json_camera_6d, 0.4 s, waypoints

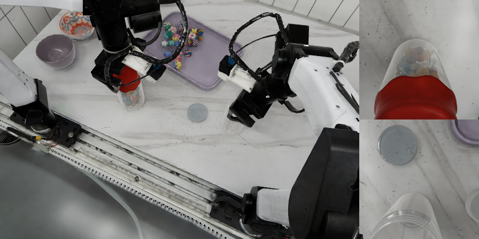R 155 -42 659, -33 20 92, 58 -73 36, 93. L -141 -115 671, -3 45 89, -43 80 -42, 93. Camera 681, 0 -45 -89
{"right": {"position": [0.155, -0.042, 0.659], "rotation": [-0.748, -0.651, -0.127, 0.577, -0.733, 0.359], "gripper": 0.093}, "left": {"position": [-0.141, -0.115, 0.671], "rotation": [0.904, 0.392, -0.172, -0.427, 0.801, -0.419], "gripper": 0.093}}

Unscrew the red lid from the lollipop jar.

{"right": {"position": [0.146, -0.065, 0.604], "rotation": [-0.705, -0.654, -0.275, 0.558, -0.750, 0.355], "gripper": 0.093}, "left": {"position": [-0.140, -0.114, 0.675], "rotation": [0.907, 0.382, -0.178, -0.421, 0.804, -0.419], "gripper": 0.084}}
